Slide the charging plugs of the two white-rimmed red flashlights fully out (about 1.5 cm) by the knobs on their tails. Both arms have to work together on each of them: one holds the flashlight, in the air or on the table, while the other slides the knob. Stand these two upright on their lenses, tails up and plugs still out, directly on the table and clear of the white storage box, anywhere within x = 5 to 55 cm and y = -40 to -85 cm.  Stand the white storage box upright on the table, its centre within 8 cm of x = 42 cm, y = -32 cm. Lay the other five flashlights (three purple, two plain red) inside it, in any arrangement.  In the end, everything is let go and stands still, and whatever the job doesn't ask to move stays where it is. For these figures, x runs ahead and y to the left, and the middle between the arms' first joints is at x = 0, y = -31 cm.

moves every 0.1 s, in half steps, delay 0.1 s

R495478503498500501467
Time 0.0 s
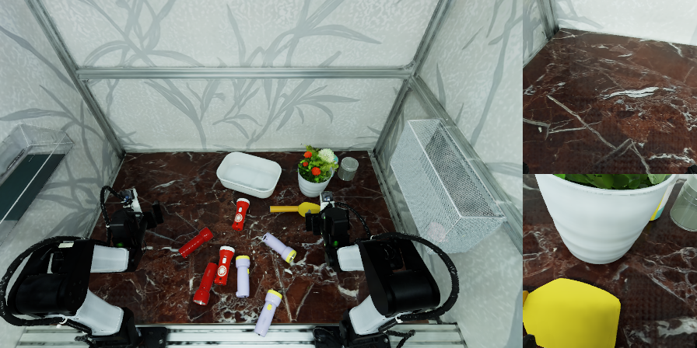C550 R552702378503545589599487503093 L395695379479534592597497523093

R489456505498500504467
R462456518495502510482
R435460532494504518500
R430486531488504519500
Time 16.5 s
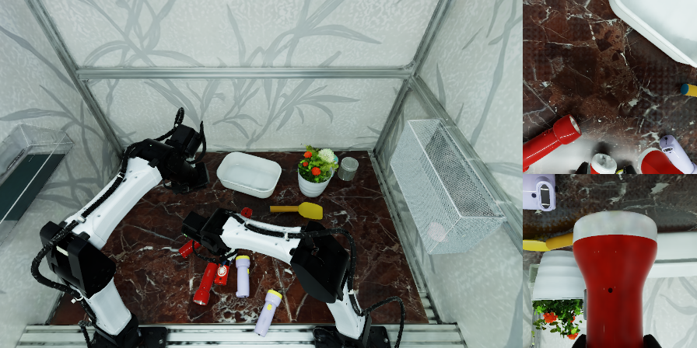C550 R487685357531563571409499540032 L454664374517592534595475519020

R544468452510484463490 L563492438490524504500
R542464458512484467490 L561492435490524504500
R540464462513486468490 L560494433490526504500
R537466465512486469490 L555494433491526505500
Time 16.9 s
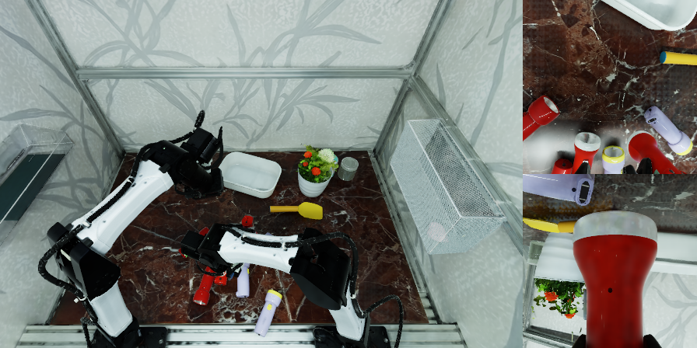C550 R490685351534555577406511533032 L466661366521593530597476506020

R533470470509488473490 L555494429491526505500
R533472473509490476490 L553494425491526505500
R530470477508492479490 L548494426491526505500
R528472481506494482490 L546492422491526505500
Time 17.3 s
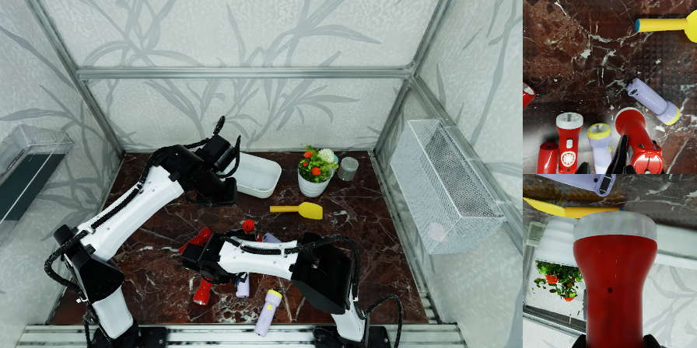C550 R491684347534548581406518529032 L476659356525593526597476493020

R527474486503496486490 L542494423491526505500
R526476489502498487490 L537494423493524507500
R526478489501498490490 L523498442493518507500
R525478487501498490490 L517512455494514506500
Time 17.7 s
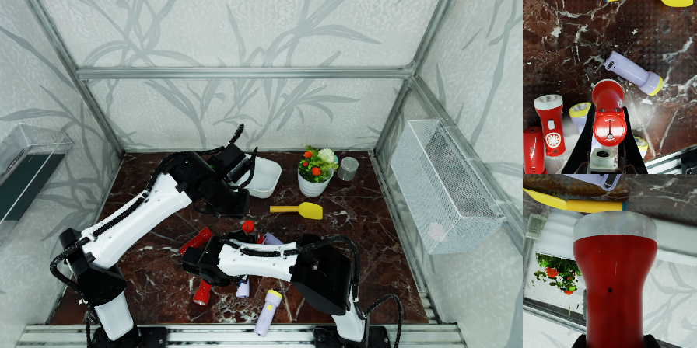C550 R491683347534545582406520528032 L485657346528594521595476481020

R523478488501498490490 L513524464494510506500
R520482490499498491490 L512532467494510506500
R514488492500498493490 L513530468496510505500
R509498495499498494490 L510520475498508504500
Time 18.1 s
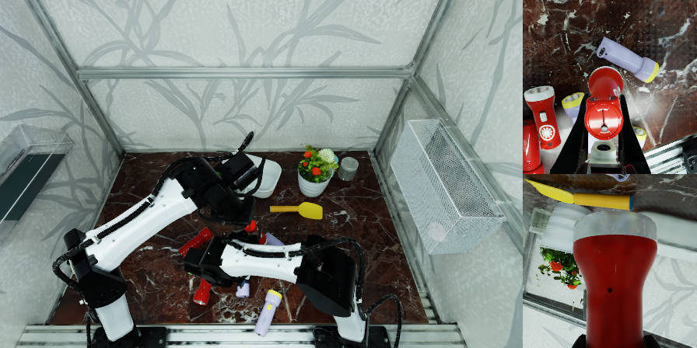C550 R494680346535544583406522528032 L488659341527595518595478476020

R503502498 L506516482
L503518489
L501522490
L501522490
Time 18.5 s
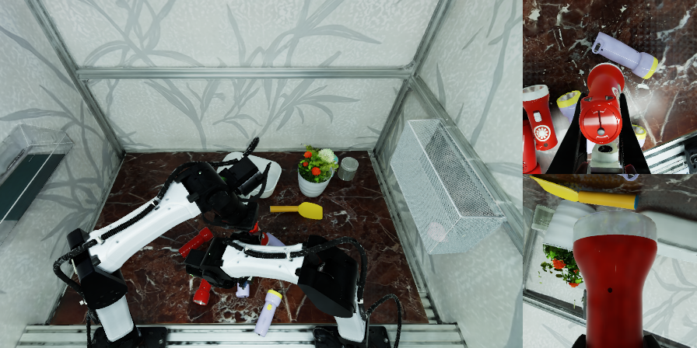C550 R495680345535544583407524527032 L489662340527595517594478475020

L503520489
L501518490
L501510490
L498504489
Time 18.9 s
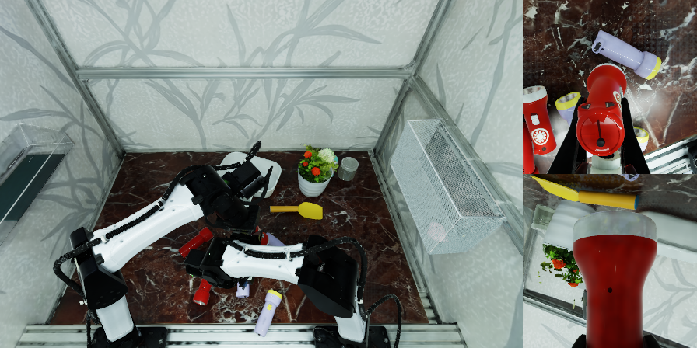C550 R495680345535544583407524527032 L490665340526595516594478474020

L495502489
L495502489
L494502487
L494502487
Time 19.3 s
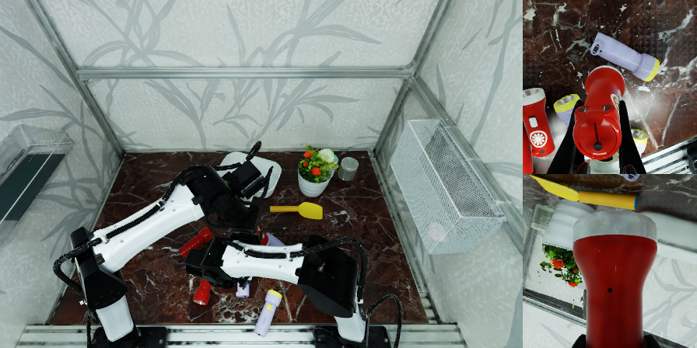C550 R494680345535544583407525527032 L490665340527595517594478474020

L493500488
L493496493
L495492496
L495492496
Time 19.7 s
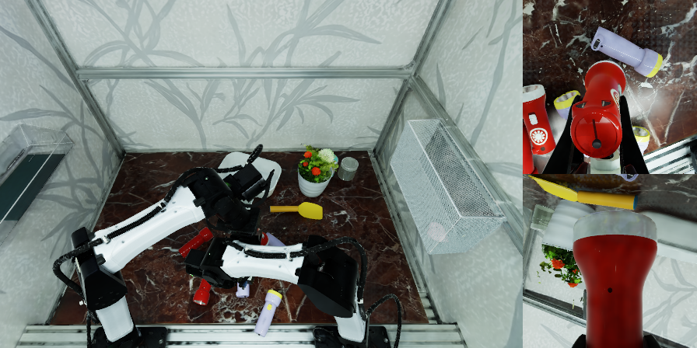C550 R494680345535544583407524527032 L490666339526595516594479474020

L496496498
hold
hold
hold
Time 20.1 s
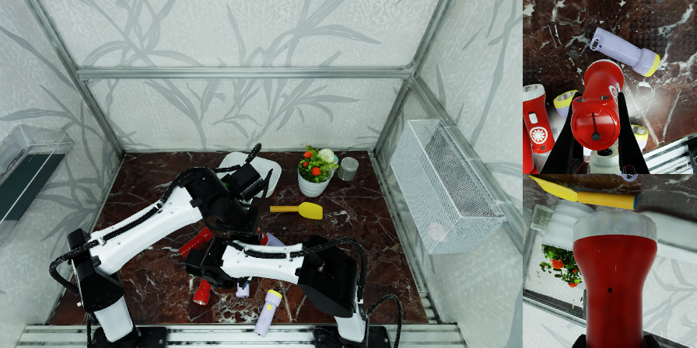C550 R494680345535544583407524527032 L490665339527595516594478473020

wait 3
L497502511498494501500
L497502518497488499500
L497502518497488499500
L500502523497486499500
L501502528499486498500
L501502532498484497500
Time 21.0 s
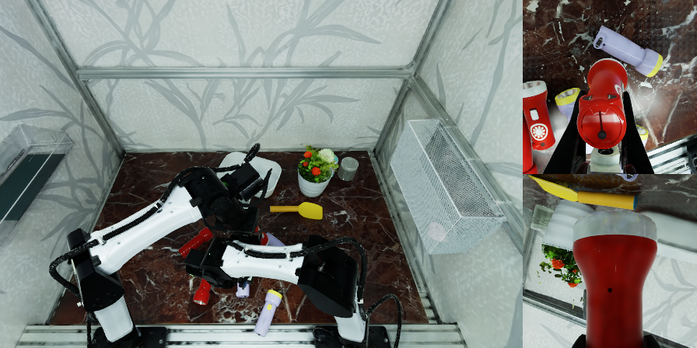C550 R494680345535544583407524527032 L489665339526595516595478477020

L503506528497488499500
L507510524497492499500
L510512517
L508516514
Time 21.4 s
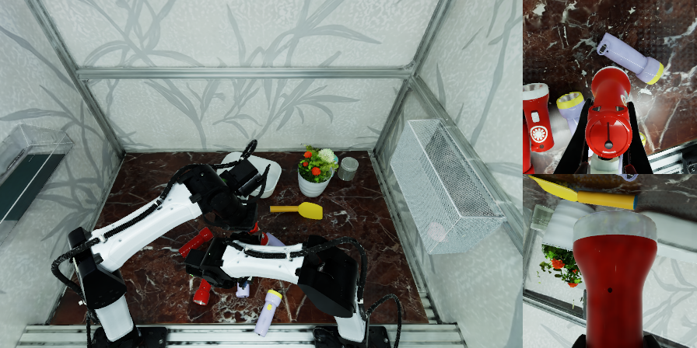C550 R494680345535544583407524527032 L489665341526595517596477482020

L509518515
L509518515
L508518514
L508518514
L508518514
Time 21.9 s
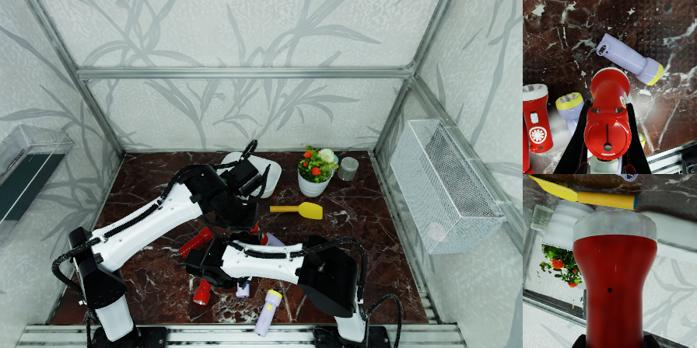C550 R494680345535544583407524527032 L489665341526595517596477482020

L508518514
L508518514
L507516512
L504510507
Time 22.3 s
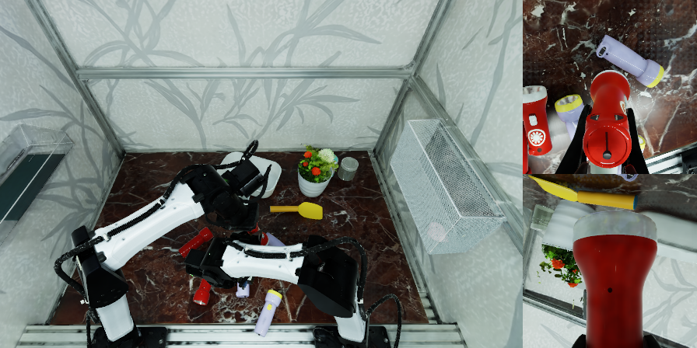C550 R494680345535544583407524527032 L489666342526595517596477482020

L502502503
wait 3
L502504499
L503508498
L503512498
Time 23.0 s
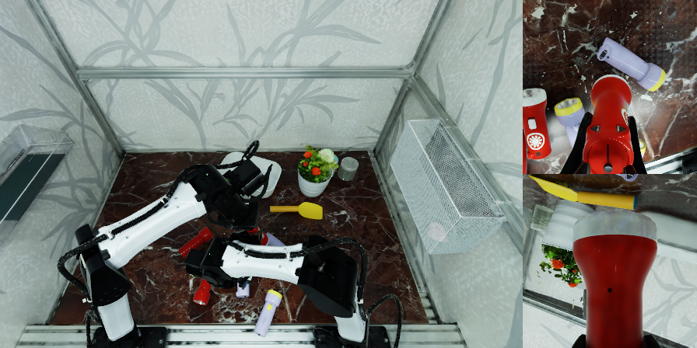C550 R494680345535544583407524527032 L490667343525595517596477483020

L503514498
L506514499
L507514500
L507516500
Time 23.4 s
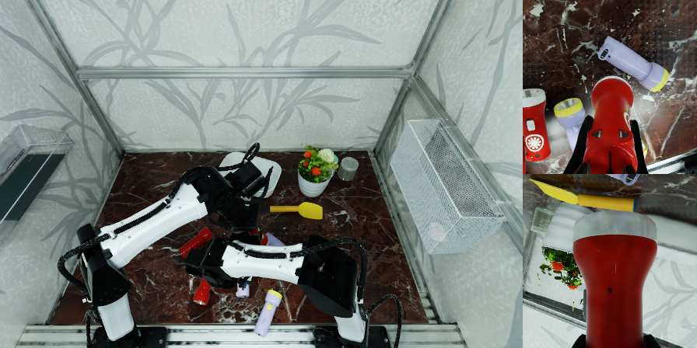C550 R494681345535545582407524527032 L490669343525595516596478483020

R499494503 L507512500
R499490503 L505508501
R498488504507498500490 L503506501
R498488504506500499490 L503506501
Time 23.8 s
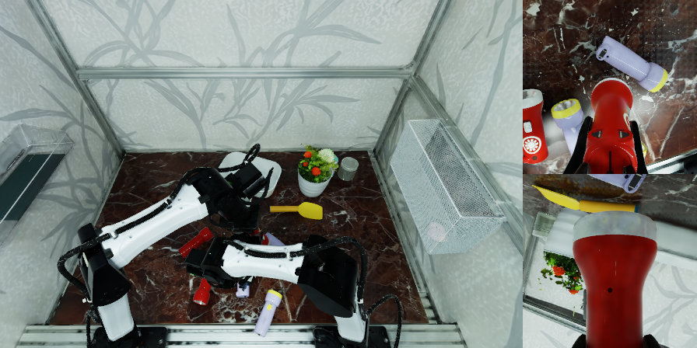C550 R495682345536547581407524527032 L490670343526595516596477483020

R498488504506500499490 L503506501
R498488504506498499490 L503506501
R498488504506498499490 L503506501
R498490504506498499490 L503506501
R497490502 L503506501503500501480
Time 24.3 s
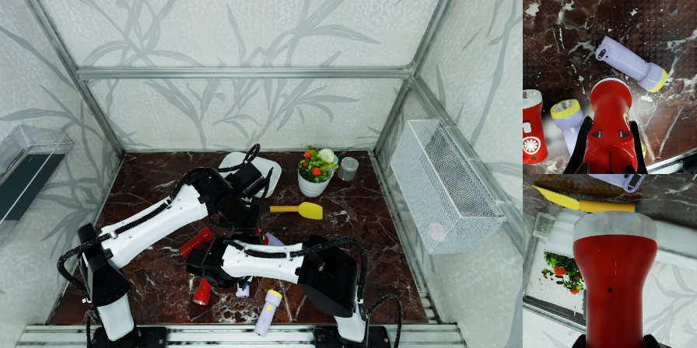C550 R495682345536546581407524527032 L490670343526595516596476483020

R497490502 L503508501503500501480
R497492502 L497510499500500504494
R496494500 L497512499
R496496500 L497512499
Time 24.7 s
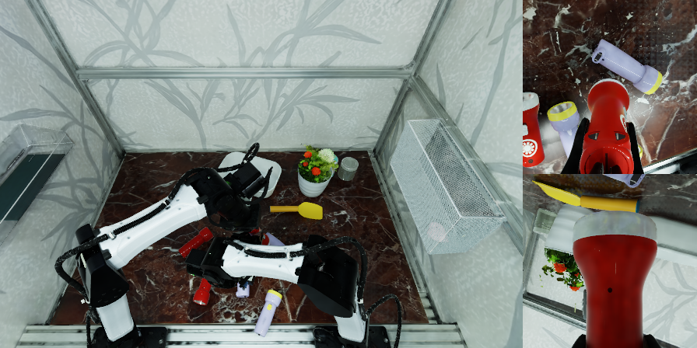C550 R495681345536545582407524527032 L491669344528595517595475483005

R496496500 L497512499
R496496500 L496506505
R497496502 L496498512
R496496500 L496494521500500504497
L498492532502500503497
R498506497 L499496529
R500510496494500501490 L500496535
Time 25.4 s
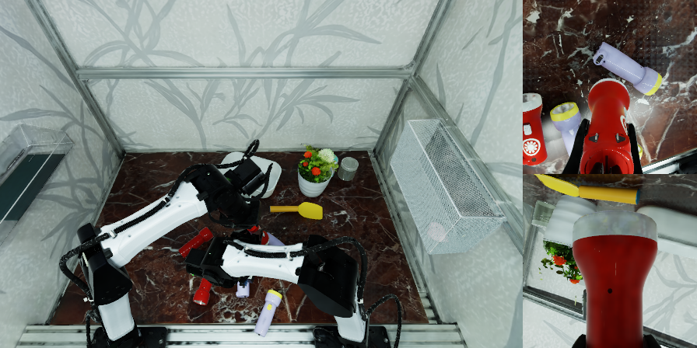C550 R495679346536542584407524528032 L491668345527595517596476483005

R499510494494500501490 L501496537
R499510494494500501490 L501494539
R501510495493500500490 L500494535505500501497
R501510495493502500490 L501492532507500500497
